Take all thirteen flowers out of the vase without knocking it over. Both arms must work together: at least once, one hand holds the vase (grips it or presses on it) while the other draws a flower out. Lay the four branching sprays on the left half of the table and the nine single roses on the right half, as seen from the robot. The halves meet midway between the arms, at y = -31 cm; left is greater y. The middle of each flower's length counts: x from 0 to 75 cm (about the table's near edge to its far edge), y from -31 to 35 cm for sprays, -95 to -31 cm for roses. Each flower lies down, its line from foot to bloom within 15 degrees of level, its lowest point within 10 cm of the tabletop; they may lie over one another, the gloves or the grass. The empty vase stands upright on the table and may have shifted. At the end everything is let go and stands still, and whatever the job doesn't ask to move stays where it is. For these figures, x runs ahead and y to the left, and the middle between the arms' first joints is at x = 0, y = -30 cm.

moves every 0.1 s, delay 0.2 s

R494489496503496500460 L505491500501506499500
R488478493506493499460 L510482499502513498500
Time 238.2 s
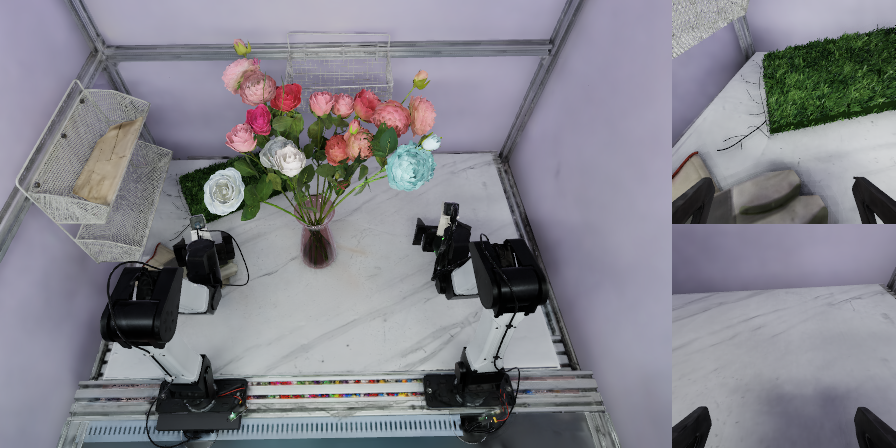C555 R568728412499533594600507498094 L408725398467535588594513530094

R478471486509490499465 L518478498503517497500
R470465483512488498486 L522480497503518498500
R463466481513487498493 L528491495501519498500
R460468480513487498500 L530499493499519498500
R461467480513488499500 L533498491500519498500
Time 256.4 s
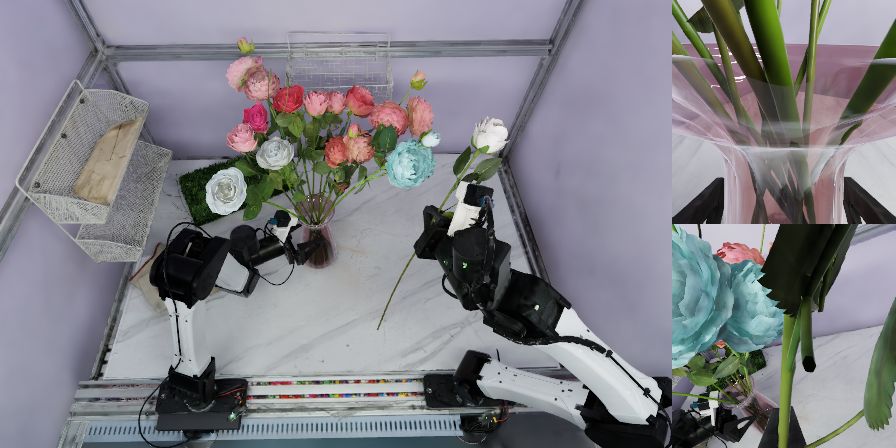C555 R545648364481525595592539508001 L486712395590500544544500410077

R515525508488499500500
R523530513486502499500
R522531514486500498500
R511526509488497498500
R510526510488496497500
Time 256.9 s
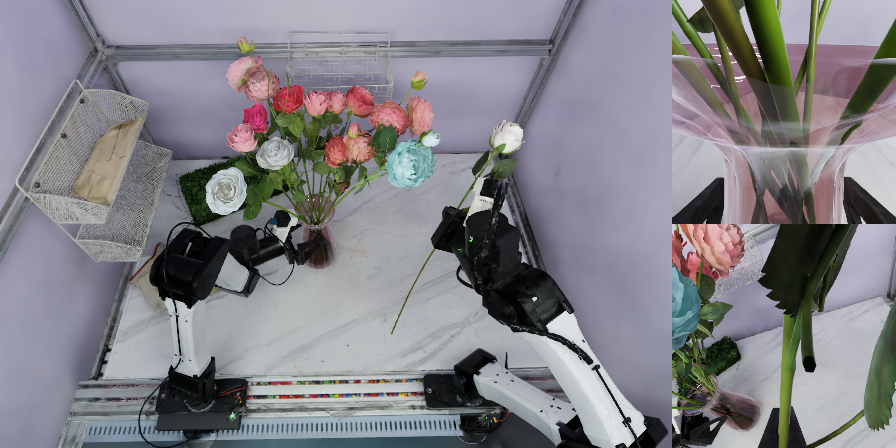C555 R556657370490540591592539494001 L486712395590500544544500410077

R512525511488496497500
R518526513488498496500
R520527513488497495500
R518527513488496495500
R520528515487496495500
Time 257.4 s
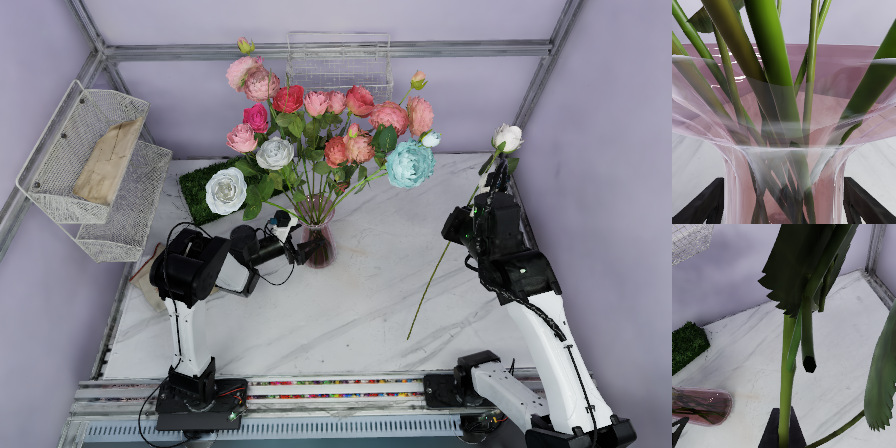C555 R564669377495556583593532484001 L486712395590500544544500410077

R512519510491496497500
R513518509491495497500
R516516511492495496500
R522521515489496495500
R516513511493497496500
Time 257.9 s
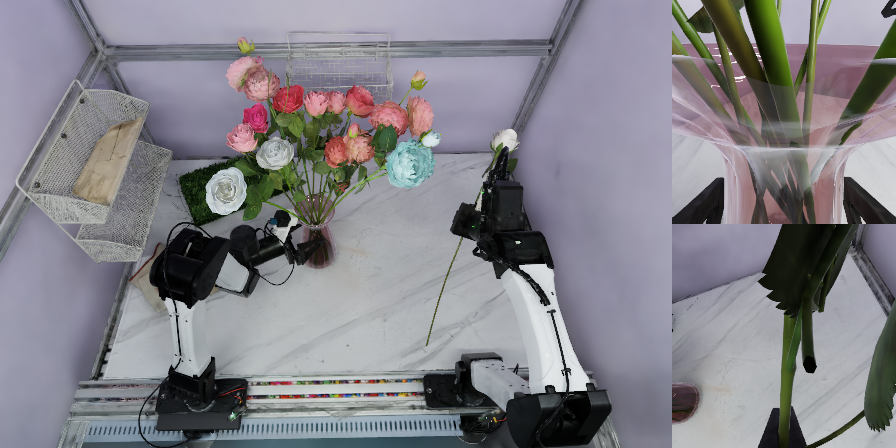C555 R572681383498569572595523480001 L486712395590500544544500410077

R515510511493495497500
R518508512494495496500
R523515517491495496500
R517511512493496497500
R517511511493495497500
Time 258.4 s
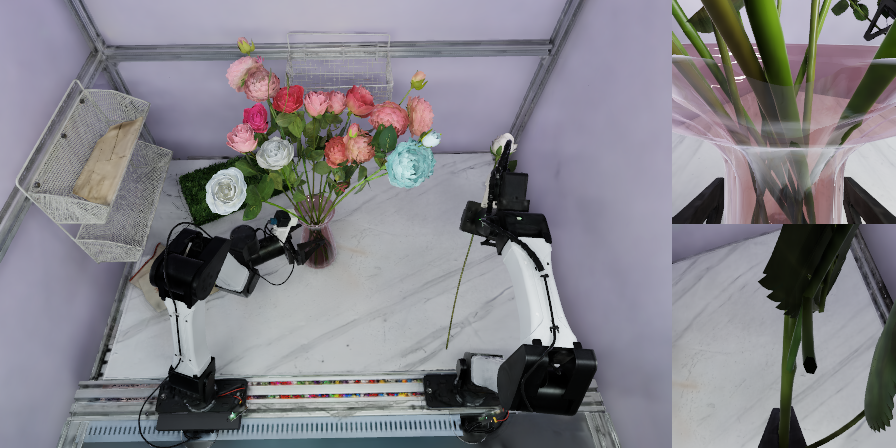C555 R582692389503580560596514477001 L486712395590500544544500410077

R519510511493494497500
R525515516491494497500
R518512511492495498500
R517514509492494498500
R519514509491493498500
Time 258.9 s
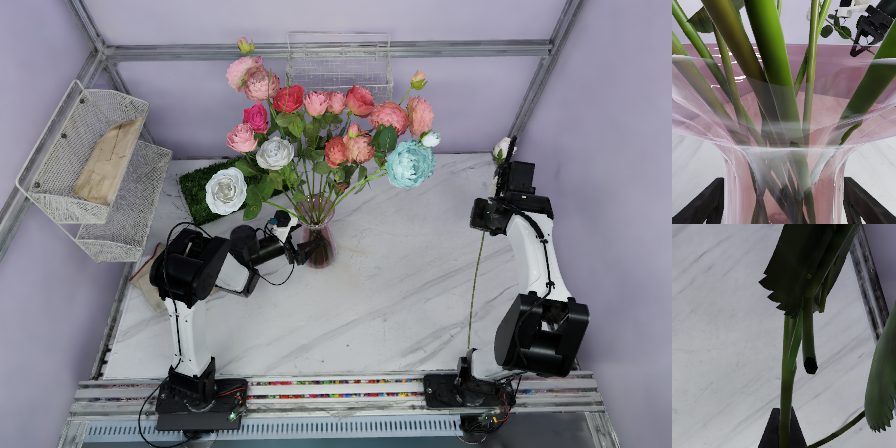C555 R591702394505588547598506479001 L486712395590500544544500410077

R525518513490493498500
R520514509492495499500
R519516505491494499500
R521516505490493499500
R527521509489492499500
